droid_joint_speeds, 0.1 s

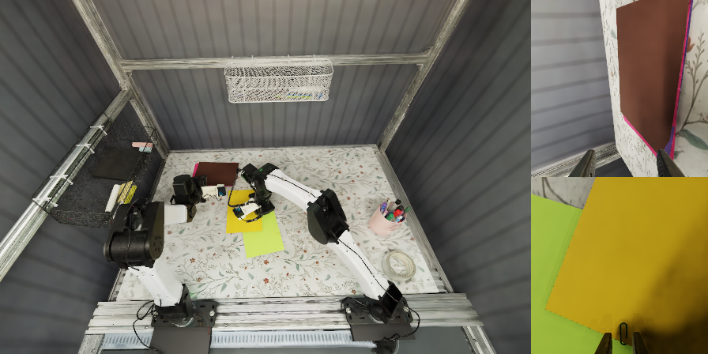R joints 43 149 136 -74 -11 -76, 345 70 29, -11 18 -98, 87 49 -1, 17. L joints 3 105 45 33 8 94, 478 304 90, 88 -10 -46, -45 5 -89, 46. Camera -79 23 821, 62 2 -79, -1 -100 -3

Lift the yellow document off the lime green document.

[-0.02, -0.03, -0.14, 0.11, 0.01, -0.04, 0.82, 0.00, 0.00, 0.00, 0.00, 0.00, 0.00, 0.50]
